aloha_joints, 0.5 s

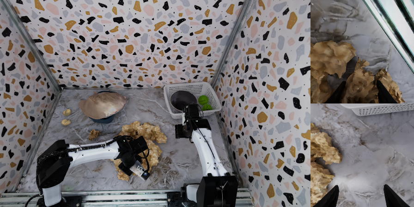R joints 0 73 61 -55 0 0, 287 -306 165, 38 -1 -92, -1 -100 1, 66. L joints -64 110 78 -52 10 67, 141 -40 55, -12 -15 -98, -76 65 -1, 45. Camera -130 -106 930, 63 -6 -78, -5 -100 4
[-1.109, 1.921, 1.355, -0.915, 0.173, 1.164, 0.50, -0.007, 1.275, 1.058, -0.963, -0.004, 0.003, 0.73]

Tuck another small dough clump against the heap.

[-1.068, 2.006, 1.323, -0.792, 0.160, 1.178, 0.49, -0.007, 1.275, 1.058, -0.963, -0.004, 0.003, 0.72]
